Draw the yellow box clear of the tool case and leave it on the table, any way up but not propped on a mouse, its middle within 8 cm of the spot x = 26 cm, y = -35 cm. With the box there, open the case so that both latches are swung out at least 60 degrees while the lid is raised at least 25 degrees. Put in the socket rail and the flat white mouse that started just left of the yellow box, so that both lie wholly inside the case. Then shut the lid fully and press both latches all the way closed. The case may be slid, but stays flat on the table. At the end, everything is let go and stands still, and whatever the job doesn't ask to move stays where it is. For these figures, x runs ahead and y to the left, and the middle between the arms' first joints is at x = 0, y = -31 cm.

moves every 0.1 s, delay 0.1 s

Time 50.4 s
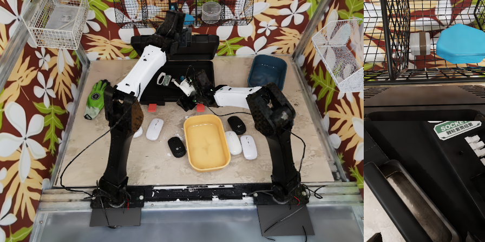C559 R495712407454571554571493570074 L491648447504552585600500495084

R484467492497529512500 L500500500500500500510
R481470489495529511500 L500500500500500500510
R474471481493527512500 L500500500500500500510
R464472473491525512500 L500500500500500500510
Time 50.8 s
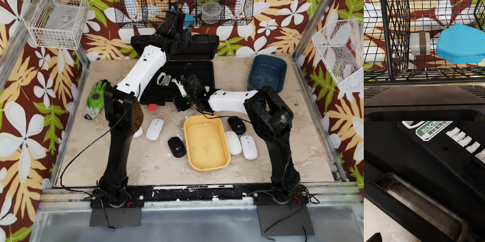C559 R493710405468572562589500546075 L491648447504552585600500495084

R455475466489522513500 L500500500500500500510
R449480460488520514500 L500500500500500500510
R469493470487525509500 L500500500500500500510
R489503482486530505500 L500500500500500500510
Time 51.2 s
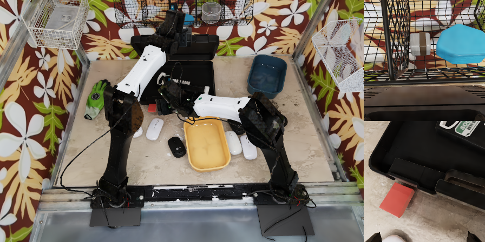C559 R474703391468574559594516531076 L491648447504552585600500495085

R495503487487532504500 L500500500500500500510
R492500484488531504500 L500500500500500500510
R487497478488529504500 L500500500500500500510
R490500473488525503500 L500500500500500500510
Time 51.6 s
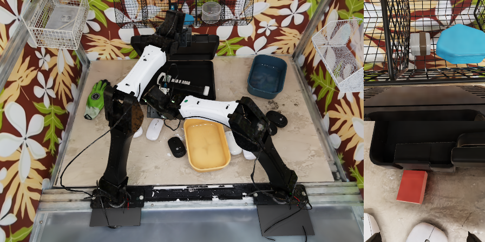C559 R467705384477582553597525503076 L491648447504552585600500495085

R498504474488522501500 L500500500500500500510
R507506480490518499500 L500500500500500500510
R509505485492514498500 L500500500500500500510
R509504488494510499500 L500500500500500500510
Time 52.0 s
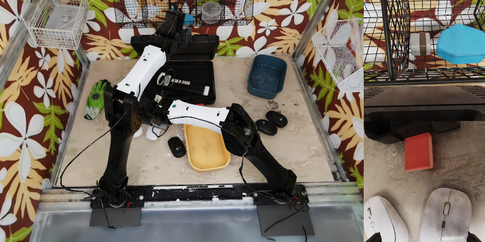C559 R462706374483588545595527483076 L491648447504552585600500495085

R506502489496507500500 L500500500500500500510
R503501490497504500500 L500500500500500500510
R503501491498503499500 L500500500500500500510
R505501493498503499500 L500500500500500500510
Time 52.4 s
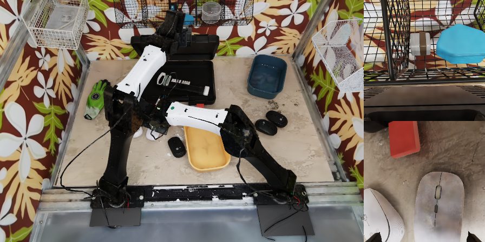C559 R462708369485591540593527475076 L491648447504552585600500495085

R505501494498503499500 L500501500500500500510
R505501494499502498500 L500500500500500500510
R505500494499502498500 L500500500500500500510
R505500496 L500500500500500500510
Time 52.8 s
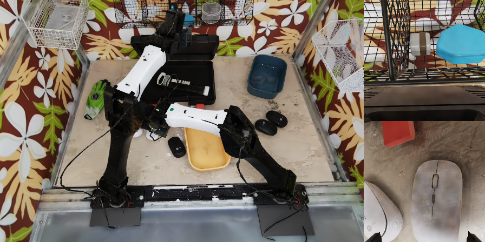C559 R462709366485592537593526473076 L491648447504552585600500495085

R506499499 L500500500500500500510
R507498502 L500500500500500500510
R507498503502501498500 L500500500500500500510
R507498503502501498500 L500500500500500500510
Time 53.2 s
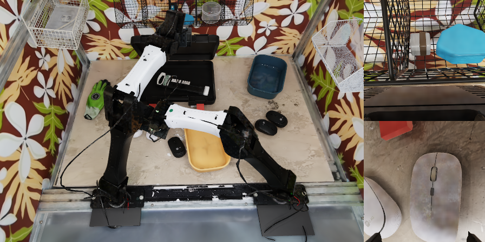C559 R462709365485592536592526472076 L491648447504552585600500495085

R506496504502501498500 L500500500500500500510
R504493505503501499500 L500500500500500500510
R503492505503501499500 L500500500500500500510
R502492505503501500500 L500500500500500500510
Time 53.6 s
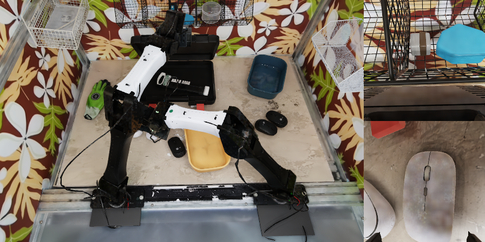C559 R463711364486593535593524472076 L491648447504552585600500495085

R501493504 L500501500500500500510
R500493503 L500500500500500500510
R500493503 L500500500500500500510
R499493502 L500500500500500500510
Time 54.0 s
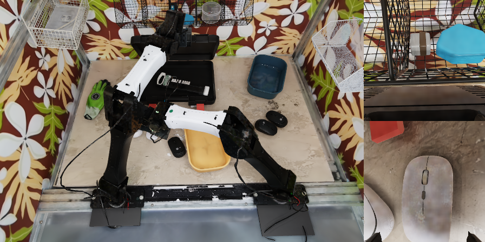C559 R464711365488592537593524472076 L491648447504552585600500495085

R499494501 L500500500500500500510
R499494501 L500500500500500500510
R499494501 L500500500500500500510
R499496501 L500501500500500500510
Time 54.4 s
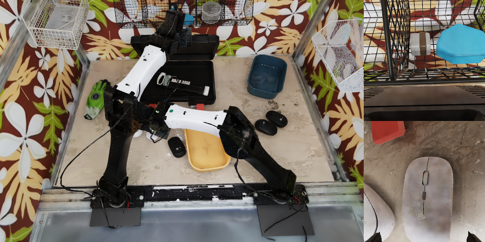C559 R464710365487592537593524472076 L491648447504552585600500495085

R499498501 L500500500500500500510
L500501500500500500510
L500501500500500500510
L500500500500500500510
R496509500 L500501500500500500510
R494517501 L500500500500500500510
R493523502 L500501500500500500510
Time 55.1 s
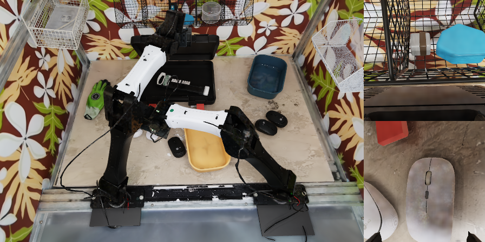C559 R463709366486592538593525472076 L491648447504552585600500495085

R493530503 L500501500500500500510
R496536503 L500501500500500500510
R498543503498500496500 L500500500500500500510
R500544501498500496500 L500500500500500500510
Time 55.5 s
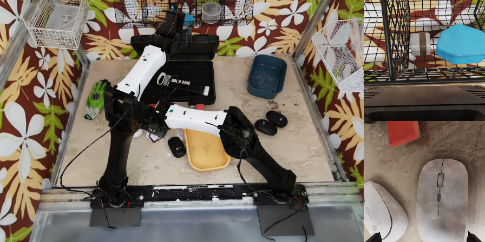C559 R460710367483590539591530472076 L491648447504552585600500495085

R501543500498500495500 L500500500500500500510
R503537499498500495500 L500501500500500500510
R503533499498500496500 L500501500500500500510
R504529499498500496500 L500501500500500500510
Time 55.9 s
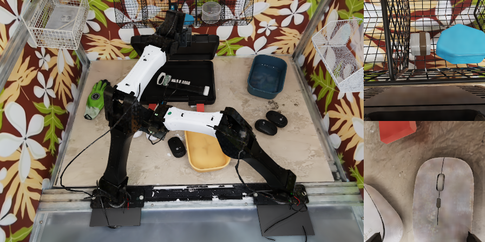C559 R460713367483590539592529472076 L491648447504552585600500495085

R504529499498500495500 L500500500500500500510
R505528498497500495465 L500500500500500500510
R505528498497500495465 L500500500500500500510
R504526498498499496482 L500501500500500500510
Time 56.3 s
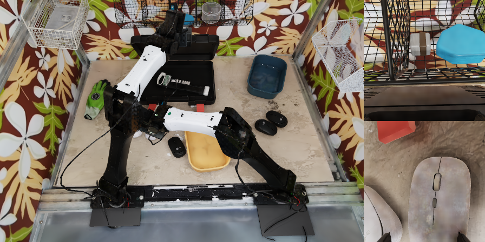C559 R460714367483590539592529472051 L491648447504552585600500495085

R503523498497499497500 L500500500500500500510
R503523498497499497500 L500500500500500500510
R503523498497499497500 L500501500500500500510
R503523498497499497500 L500500500500500500510
R503523498497499497500 L500501500500500500510
R504511500497499497500 L500501500500500500510
R505498502497499497500 L500500500500500500510
R506487508500499496500 L500500500500500500510
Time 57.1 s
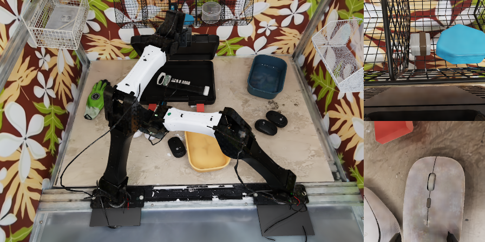C559 R460715367484591539592528472041 L491648447504552585600500495085

R508476513503498496500 L500501500500500500510
R509469522509496495500 L500501500500500500510
R513468529515494493500 L500500500500500500510
R511473524513495494500 L500500500500500500510
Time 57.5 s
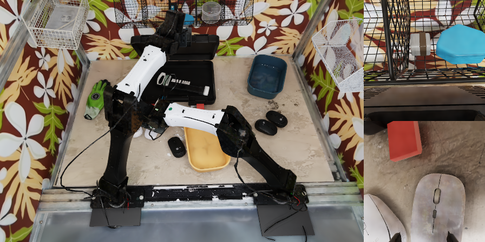C559 R462710372486589543593527475041 L491648447504552585600500495085

R506475516509497497500 L500501500500500500510
R501477507506498500500 L500501500500500500510
R499478503504499502500 L500500500500500500510
R498478502504499502500 L500501500500500500510
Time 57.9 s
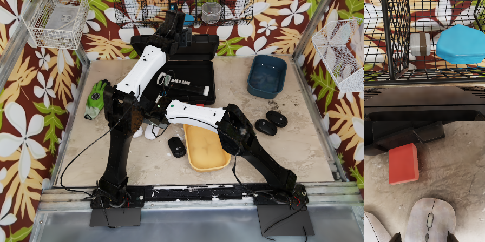C559 R465709377490587548595523479041 L491648447504552585600500495085

R497478502503499503500 L500501500500500500510
R497480501503499503500 L500501500500500500510
R497483501502500503500 L500501500500500500510
R498489500 L500501500499500500510
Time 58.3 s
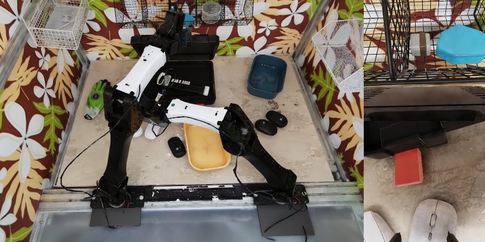C559 R464706378489586550595524480041 L491648447504552585600500495085

R499497500 L500501500499500500510
R500504498 L500500500499500500510
R501505498 L500500500499500500510
R501505498 L500501500499500500510
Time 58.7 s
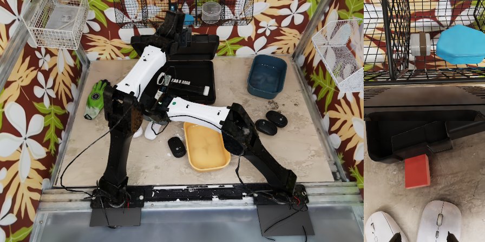C559 R464703379487585551594526480041 L491648447504552585600500495085

R501505498 L500501500499500500510
R501505498 L500500500500500500510
R501505498 L500500500500500500510
R500505498 L500500500500500500510
R500504498 L500500500500500500510
R500504499 L500500500500500500510
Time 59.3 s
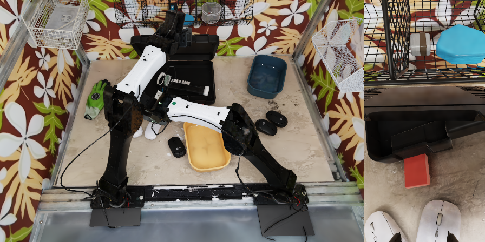C559 R464703379487585551594526480041 L491648447504552585600500495085

R500504499 L500500500500500500510
R500504500 L500500500500500500510
R500504500 L500500500500500500510
R500504500 L500500500500500500510
R500503500 L500500500500500500510
R500503500 L500500500500500500510
R507503508505501494500 L500500500500500500510
R515503516510502490500 L500500500500500500510
R521503524515504485500 L500500500500500500510
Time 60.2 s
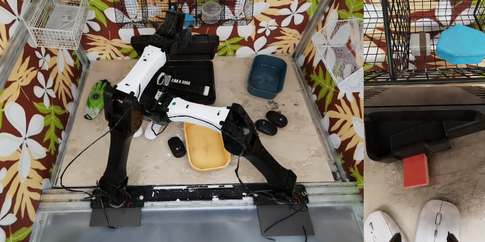C559 R464702379489584552595525480041 L491648447504552585600500495085

R525505528517504482500 L500500500500500500510
R527506531518504480500 L500500500500500500510
R528507532519504480500 L500500500500500500510
R525509525516505482540 L500500500500500500510
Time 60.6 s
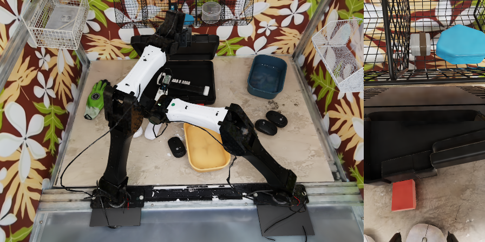C559 R470702385501576565597515481041 L491648447504552585600500495085

R523511519513506484540 L500500500500500500510
R514515504506507488526 L500500500500500500510
R508518492500506492506 L500500500500500500510
R505516488497506495500 L500500500500500500510
